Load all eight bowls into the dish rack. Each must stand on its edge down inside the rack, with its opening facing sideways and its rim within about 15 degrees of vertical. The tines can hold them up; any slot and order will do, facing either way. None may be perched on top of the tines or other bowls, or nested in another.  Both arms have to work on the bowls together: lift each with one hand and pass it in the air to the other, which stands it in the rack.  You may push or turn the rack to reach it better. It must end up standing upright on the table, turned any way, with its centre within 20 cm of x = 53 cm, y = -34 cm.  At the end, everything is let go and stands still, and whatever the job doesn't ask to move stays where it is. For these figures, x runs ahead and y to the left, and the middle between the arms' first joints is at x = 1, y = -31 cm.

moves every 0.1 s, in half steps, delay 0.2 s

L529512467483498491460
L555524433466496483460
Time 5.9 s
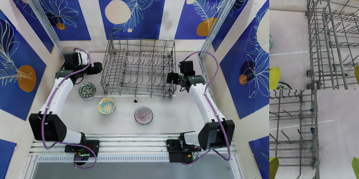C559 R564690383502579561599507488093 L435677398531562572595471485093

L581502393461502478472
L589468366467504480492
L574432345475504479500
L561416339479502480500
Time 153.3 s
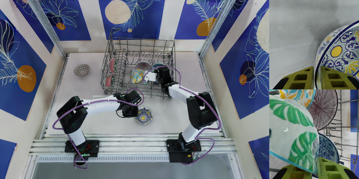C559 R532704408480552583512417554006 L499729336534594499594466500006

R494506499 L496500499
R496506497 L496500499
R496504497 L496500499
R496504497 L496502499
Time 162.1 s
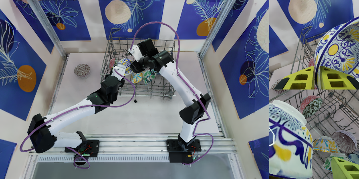C559 R499663390457574552570491571040 L474658380506513599593534489005

R502500502500502500483
R503496507502502502495 L498504498
R503496507502502502495 L498504498
R503496505500502502495 L498504500
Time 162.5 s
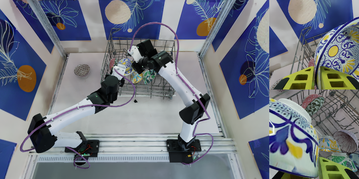C559 R498663388457574551569490572007 L474658380507513599593534489005

R503496507 L498504498
R503496507 L498504498
R503496505 L498504500
R503496505 L498504500
R503496505 L500504498
R503496505 L500504498
R503496505 L500504498
R503496505 L500504498
R503498505 L500504500
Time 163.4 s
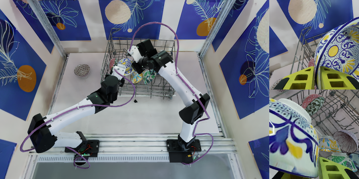C559 R498663389457575551569490572007 L474658380507513599594534489005

R503498505 L500504498
R503498505 L500504498
R501498504 L498504500
R501496504 L498504500
R501496504 L498504500500500500540
R502498502 L500504500500500500540
R498496500 L498506500500500502528
R484492487504494501495 L498506498
R479492484504490501495 L498506498
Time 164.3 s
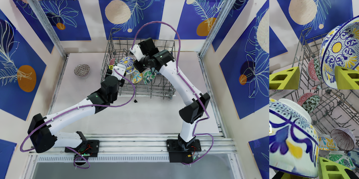C559 R501664391459575552572492568007 L474657381507512599594533490043

R481494484504490501495 L498504500
R484494489504492501495
R491494494504494501495
R489488528513494498495 L491508470495498505500
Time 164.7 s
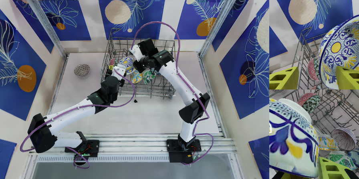C559 R499664390458575552571492570007 L474658380507512599594533489045

R484484562522490494495 L483512440492494509500
R505472591534494490495 L473516436486498508500
R532466612547500487495 L473518448480502506500
R568472601548506481495 L456524486473498503500
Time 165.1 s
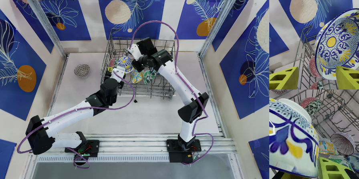C559 R497662393457572554568488572007 L473657376507513599593534489045

R589476590549510477495 L445530512467494502500
R598482565546512472495 L438528535460490494500
R599464545548512472495 L441522544458490486500
R600444533552512475495 L446534551452490477500
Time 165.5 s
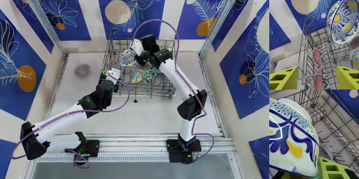C559 R504664407463565566567469568007 L465659373503523597593534489045

R603434528553512478495 L450560560442488473500
R604442522549514477495 L445584573435484467500
R605454518547516476495 L440590580434478461500
R602466511543518476495 L436596579438472454500
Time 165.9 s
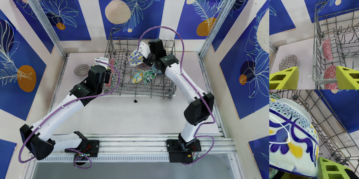C559 R519664410475556579562446557006 L450661385494544590598520497045

R601472505541518475495 L436598577441470448500
R598472500539520475495 L436606571443468446500
R598470496539520475495 L436608567445466445500
R596472490539522477495 L434616559448464443500
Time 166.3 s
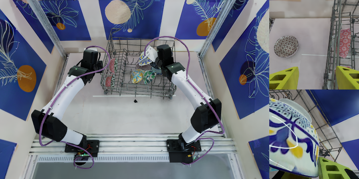C559 R530666410485548586557433547006 L436672399489565575599503512045

R596478486537522476495 L431618552450462442500
R593484481535522478495 L429622541452458440500
R589488480532522480495 L427622533454456440500
R581498479530520483495 L427622521457456439500
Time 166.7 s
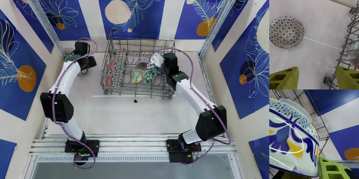C559 R542670407496539592550421536006 L421688411492582557592485535045

R574506477527520485495 L426620512457454439500
R559514481522516490495 L426610502460456444500
R548518485518514493495 L428600494463458446500
R536516491513512496495 L439580486470464456500
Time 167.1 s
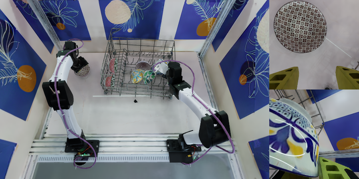C559 R552679402506533594543414527006 L402707417503592539571471564045

R529514495510510500495 L448564484475470463500
R527502499512510500495 L473546483481480470500
R524496501510510502495 L491534484484486475500
R524496503508510501495 L503532482486492479500
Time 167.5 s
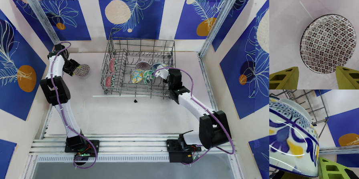C559 R554685400508533594541413527006 L390714417509594533556468576045

R524500503506510499495 L503532486485494481500
R522502500506510499495 L504532489487496483500
R522502500504510499495 L505532487487496483500
R522500502504510501495 L509532485487498485500
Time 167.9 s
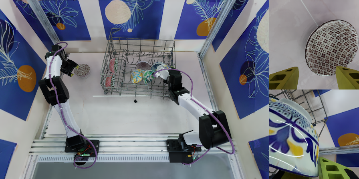C559 R554685400508531595542413525006 L388715417511594533551466579045

R522498502504508501495 L511532486487498485500
R520498502504508501495 L511532486487498485500
R520498502504508501495 L511532486487498485500
R518498501504508501495 L509528487488498488500
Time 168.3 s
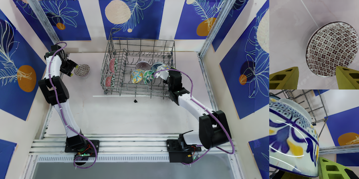C559 R555686400508531595542413525006 L388715417513594533550466579045

R514500501502506500495 L506518489491498492500
R508500501 L503504494
L502496500
L500496502
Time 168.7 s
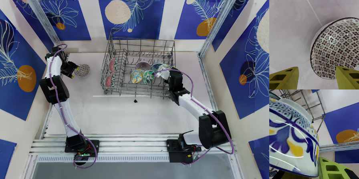C559 R557686400511529595542412522006 L389719415517594528548467582045

hold
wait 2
R501528492493502493495 L495504507506502501500
R503556484487504485495 L491510513510502500500
R496572489482500478495 L490524508509502498500
